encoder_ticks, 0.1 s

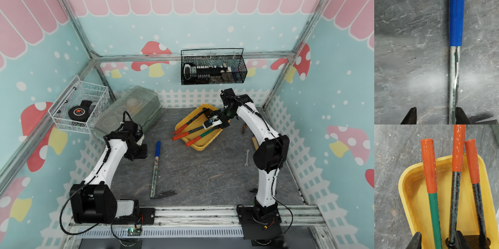R joints 18 118 119 -75 -29 -103, 402 -90 206, 8 52 -85, 81 46 36, 31. L joints -2 77 64 -66 5 -2, 257 281 139, 16 -11 -98, 1 -99 11, 39. Camera -122 42 882, 62 0 -78, -1 -100 0
2252,3388,3399,1191,1722,879,31,2026,2929,2774,1297,2107,2023,39

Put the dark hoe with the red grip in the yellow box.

2251,3384,3395,1186,1721,879,31,2026,2929,2774,1297,2107,2023,40
